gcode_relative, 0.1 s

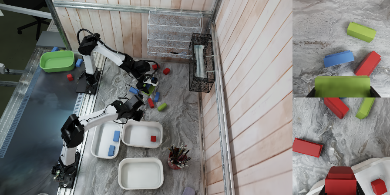R 368 19 123, 32 34 -89, 91 -37 19, 31. L 420 228 97, 58 -24 -78, -40 -92 -2, 63. Camera 451 -510 1233, -4 51 -86, 100 8 0

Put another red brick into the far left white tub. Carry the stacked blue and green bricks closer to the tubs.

T1 G91 G1 X4.0 Y-10.9 Z-9.2 A-1.5 B0.8 C0.1 S15.6
T2 G91 G1 X-12.0 Y-7.7 Z0.0 A-0.4 B0.0 C-0.1 S48.1
